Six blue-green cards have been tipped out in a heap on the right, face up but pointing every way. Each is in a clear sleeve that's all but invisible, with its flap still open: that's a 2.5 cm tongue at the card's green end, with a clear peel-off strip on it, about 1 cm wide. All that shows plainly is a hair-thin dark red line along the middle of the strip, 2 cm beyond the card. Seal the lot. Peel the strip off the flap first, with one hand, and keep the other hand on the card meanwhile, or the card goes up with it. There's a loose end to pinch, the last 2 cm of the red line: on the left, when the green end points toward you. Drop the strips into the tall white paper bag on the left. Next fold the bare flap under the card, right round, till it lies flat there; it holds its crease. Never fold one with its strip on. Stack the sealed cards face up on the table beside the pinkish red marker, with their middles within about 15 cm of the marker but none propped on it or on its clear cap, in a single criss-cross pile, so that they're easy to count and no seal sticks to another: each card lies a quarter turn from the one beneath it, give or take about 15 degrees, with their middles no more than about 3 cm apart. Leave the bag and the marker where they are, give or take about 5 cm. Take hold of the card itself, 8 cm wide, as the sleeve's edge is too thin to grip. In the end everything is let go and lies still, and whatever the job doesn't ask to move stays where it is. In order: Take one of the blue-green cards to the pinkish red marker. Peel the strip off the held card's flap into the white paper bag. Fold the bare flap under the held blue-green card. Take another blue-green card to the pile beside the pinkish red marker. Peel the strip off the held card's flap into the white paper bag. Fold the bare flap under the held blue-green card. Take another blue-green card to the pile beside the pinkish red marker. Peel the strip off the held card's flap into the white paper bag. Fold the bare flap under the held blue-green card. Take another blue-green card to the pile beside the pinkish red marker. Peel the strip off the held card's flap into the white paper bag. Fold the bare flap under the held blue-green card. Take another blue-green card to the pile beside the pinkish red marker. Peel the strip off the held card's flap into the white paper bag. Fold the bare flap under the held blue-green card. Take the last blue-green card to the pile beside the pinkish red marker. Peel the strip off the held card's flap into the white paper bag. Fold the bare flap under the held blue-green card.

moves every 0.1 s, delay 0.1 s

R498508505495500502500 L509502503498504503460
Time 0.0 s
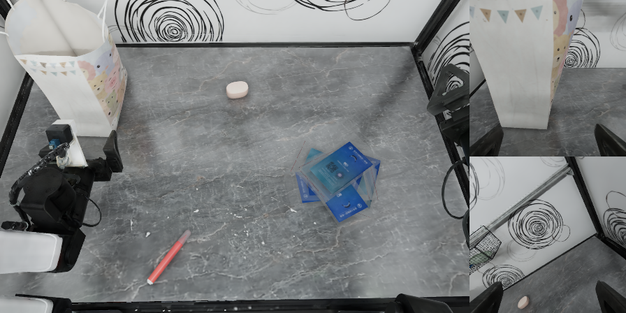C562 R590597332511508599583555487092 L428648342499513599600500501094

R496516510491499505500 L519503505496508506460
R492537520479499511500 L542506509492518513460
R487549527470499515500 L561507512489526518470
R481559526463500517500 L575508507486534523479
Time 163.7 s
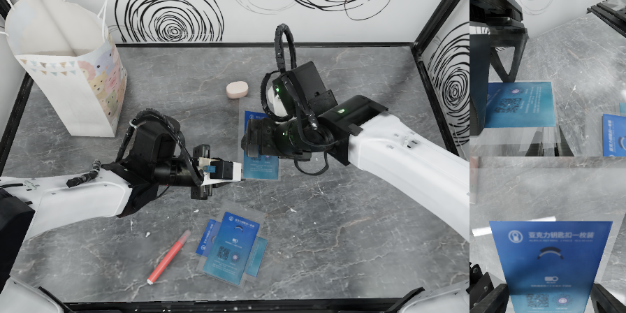C562 R517646334462586533592537511079 L507651320593536509494538407010

hold
hold
hold
hold
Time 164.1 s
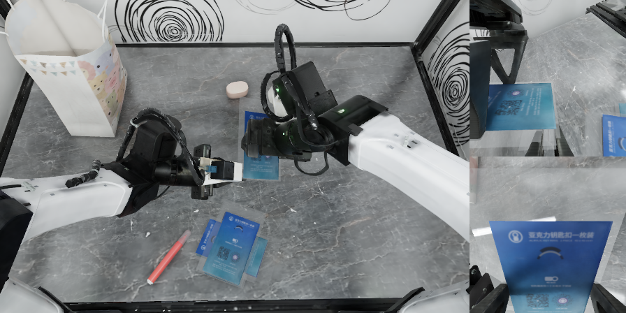C562 R517646334462586533592537511079 L507651319593536509494538408010

L497499501500498500491
L493498501500496500491
L482494499500489500491
L471492497500484499491
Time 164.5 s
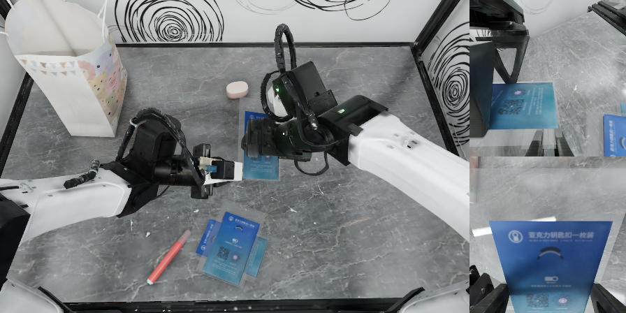C562 R517646334462586533592537511079 L506650320592537512496539408010

L460485502498475499491
L455480510497469499491
L452474532493465498491
L450477546488464499491
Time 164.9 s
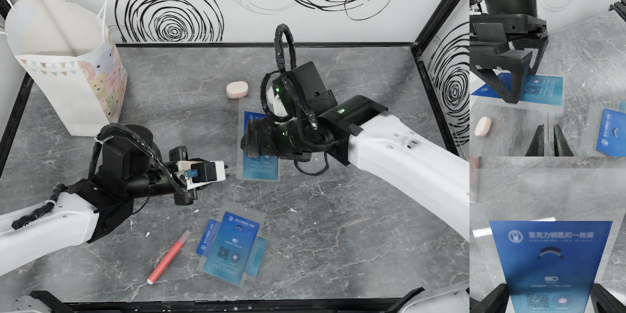C562 R517646333461586533592537511079 L495638320588532535519543412010

R496504495500496497490 L446481557483464499491
R492508489499492495490 L445478559481465499491
R484518475498482489490 L441472553482466497491
R476527461496472484490 L437470546483467495491
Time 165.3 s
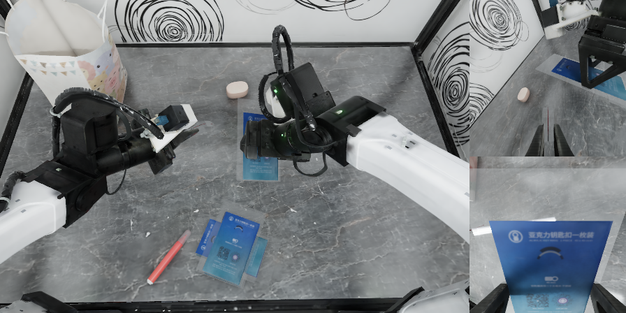C562 R515647332463588531593534516079 L479626339572535560551533420010

R474532449496464479490 L433471537483467494491
R476533443496459477490 L430472531483467494491
R481529441497456476490 L427471522483467493491
R484526441497454476490 L425469516484467492491
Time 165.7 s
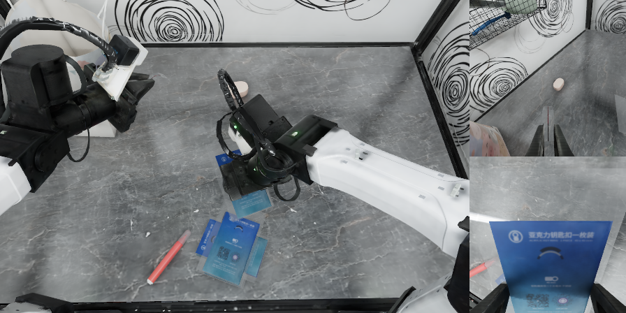C562 R506659314474596512585516550079 L459611352552537577576522438010

R490524441497452476490 L423469506485467491491
R495523440496451476490 L424470499486467490491
R501521450496458479490 L428474494487468490491
R504519460496466483490 L432477494488469490491
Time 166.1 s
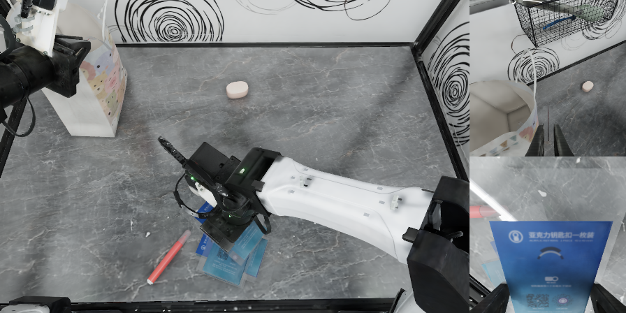C562 R500668296493600501553503584079 L435595354528540587593511465010

R506516478498479489490 L446489508489475491491
R505514489499488493490 L458501523489479493491
R505512495499494496490 L472520543489484495491
R505512496499496496490 L479532554489487496491
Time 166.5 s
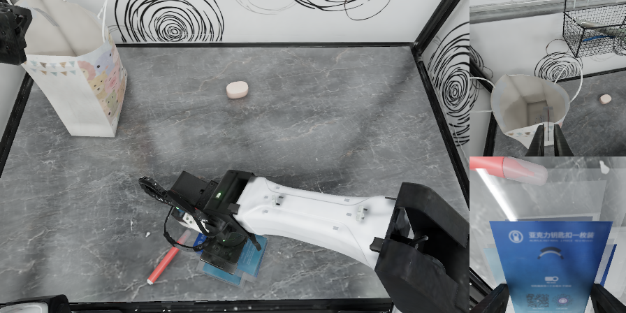C562 R500672292500600500539500592079 L423586359512542590599504485010

R504510495498497497490 L483533556491488497491
R503507495498498498490 L485527555494489498491
R503505495498498498490 L489518544497491499491
R503504495498498498490 L490514534499492499491
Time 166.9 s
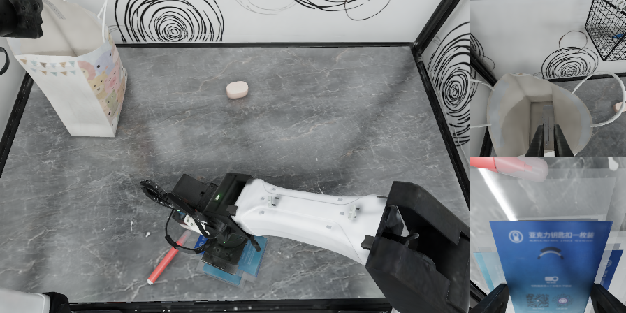C562 R501674292501600500538500592079 L419594375505550586600502493010

R503503495498498498490 L491510521500494499491
R504503495498499498490 L493507513500495499491
R504503494498499497490 L494505510501496499491
R504503494498499497490 L495505510501497499491
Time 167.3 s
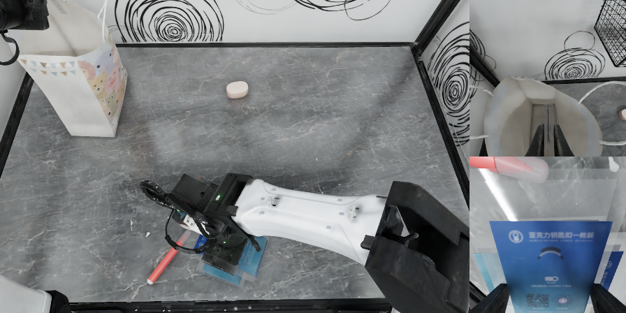C562 R501675292501600500538500593079 L418595378503550586600502496010

R503502495498499498514 L495506510
R503500496499499498514 L495507510
R502499498499500499511 L496506509
R502499498 L496505506
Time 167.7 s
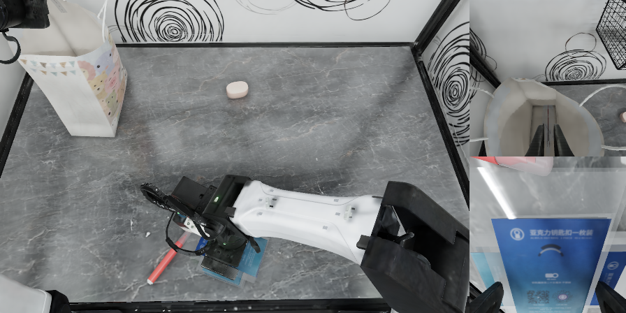C562 R501675291503600499537500593091 L418596380502550586600501497010

L497502503
L498499501
L499499500500500500515
L500500499499500501515
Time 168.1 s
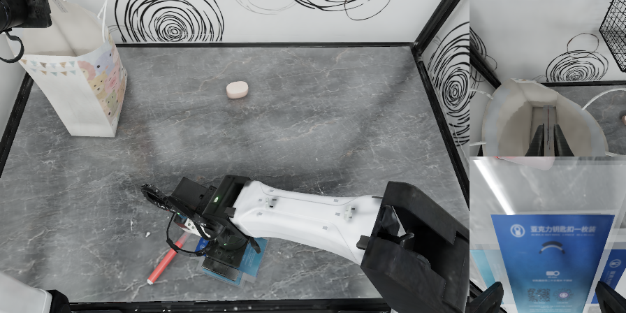C562 R502675291503600498537500593091 L418597381502550587600501498012

L500500499499500501512
hold
L499504499
L500504499
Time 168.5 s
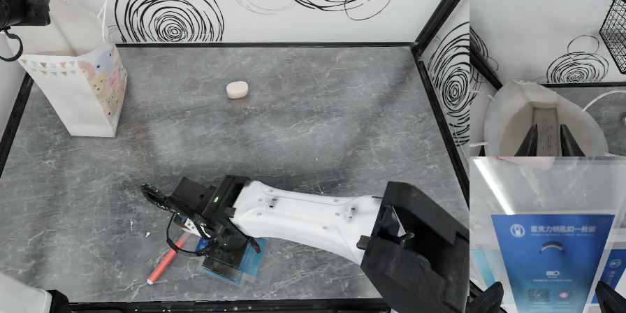C562 R502675291503600498537500593091 L417596381501549587600501498024

L500504499
L501503498
L500502499
hold
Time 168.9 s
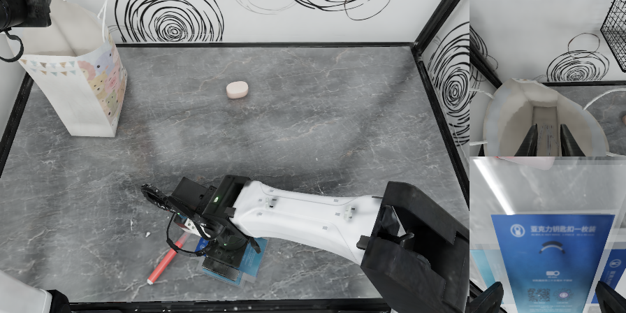C562 R502675291503600498537500593091 L417597380501550586600501498024

hold
hold
hold
hold
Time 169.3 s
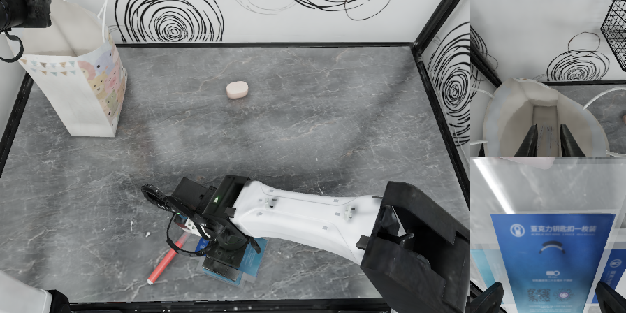C562 R502675291504600498537500593091 L417597380501550586600501498024

hold
hold
hold
hold
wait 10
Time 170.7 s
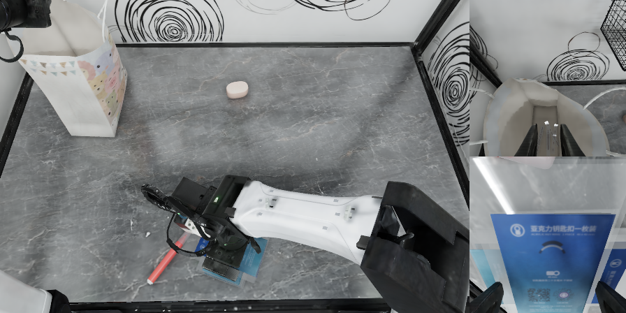C562 R502675291504600498537500593091 L417597380501550586600501498024

R500494500 L501498494
R500489500 L501496488501501499500
R505478503 L503491473501503499500
R510468506 L505487459502505499500
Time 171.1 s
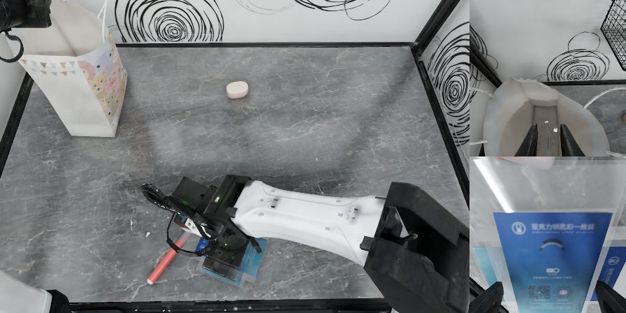C562 R502674290503600498537500593091 L418598379501551586600501498024

R522459520 L508481446503507500500
R533456532 L509479441504508500500
R547458539 L511485442503508499500
R554462538499497498500 L513495445501508499500
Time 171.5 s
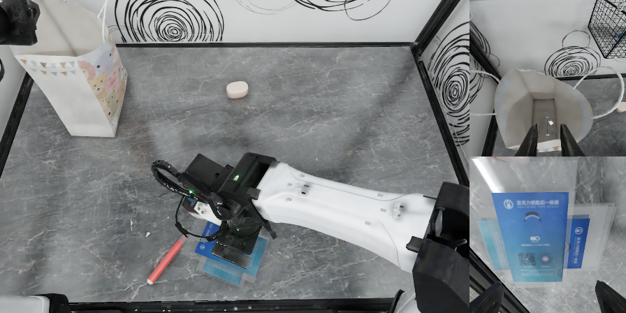C562 R510661298501600499540500592091 L419590363505547588600502493024

R546471526499495497500 L512503457499508499500
R535477518499494498500 L510507467498507499500
R520487509499494498500 L507508480498505499500
R509493504499495498500 L505510488498504499500
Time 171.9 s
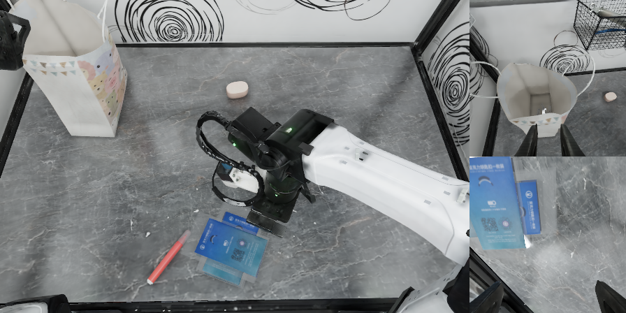C562 R523654306502600499540500592091 L420589353509545589599503488024

R503495503499496499500 L504509492498503498500
R501495503 L504507493498502498500
R500496504 L504505493
R500496504 L504505493
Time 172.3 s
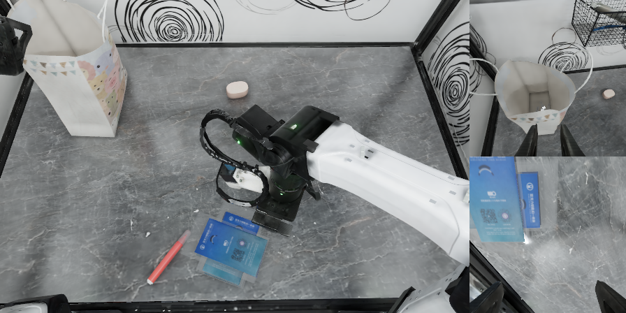C562 R524653305503600498537501593091 L421590352510546588599502487024

R500497504 L503504494
L502501495
R501502501 L501500497
R501503500
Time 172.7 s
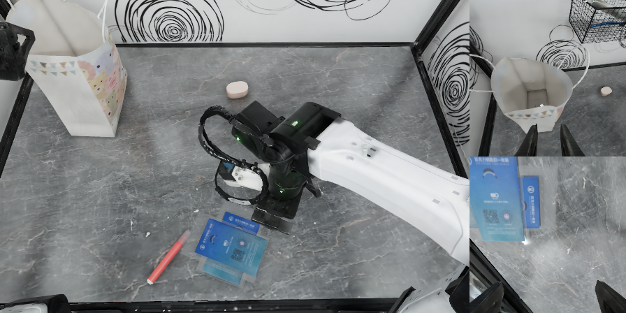C562 R523652306502600499535500593091 L422591350512547587599501486024

R501503500
R501503500
R500503500
R500502500
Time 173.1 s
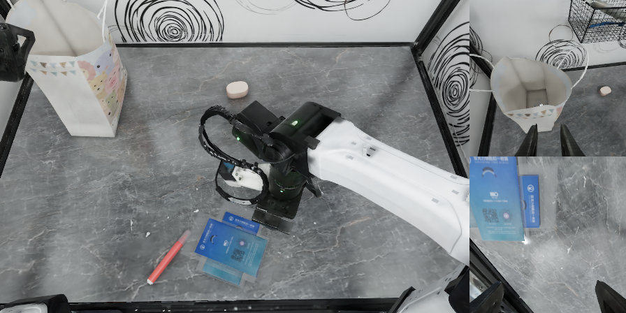C562 R523652306503600498536501593091 L422591350512547587599501486024

hold
hold
hold
hold
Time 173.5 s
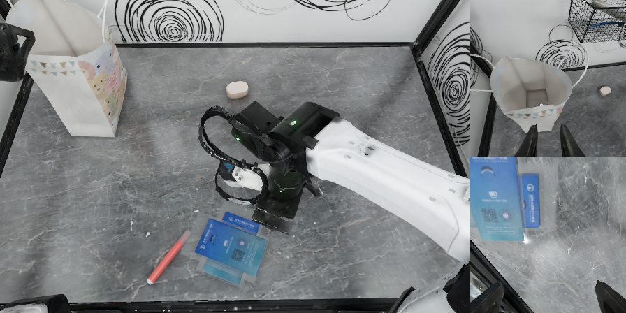C562 R523652306503600498536501593091 L422591350512547587599501486024

hold
hold
hold
hold
